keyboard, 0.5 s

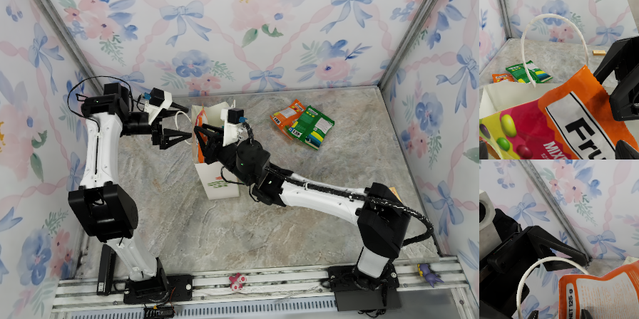R -114 634 443, -70 -4 71, 58 54 61, 28. L -163 645 474, 95 26 18, 19 -1 -98, 83. Camera 970, -2 87 49, 100 2 0

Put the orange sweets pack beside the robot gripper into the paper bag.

R> d22 r7 s22 e2 l8 L> x2
